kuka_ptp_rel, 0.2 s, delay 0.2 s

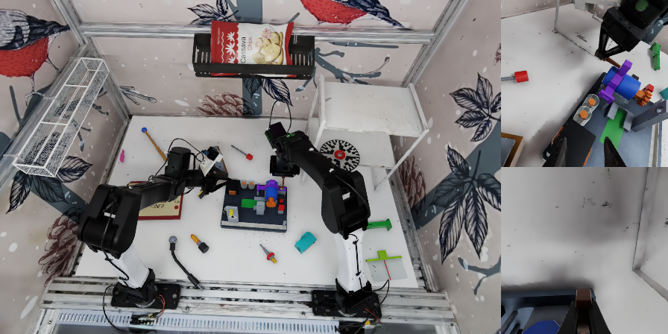R joints 27 124 104 -61 9 29, 419 -122 73, 19 -6 -98, -6 -100 5, 11. L joints -13 101 50 12 51 12, 371 84 110, 30 -86 -42, -84 -45 31, 31. Camera -108 -19 932, 54 2 -84, 4 -100 0

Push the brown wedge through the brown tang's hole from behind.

R: PTP_REL {A1 -0.01, A2 -0.04, A3 -0.05, A4 -0.01, A5 0.04, A6 0.02}
R: GRIP(0.0)
L: GRIP(31.3)
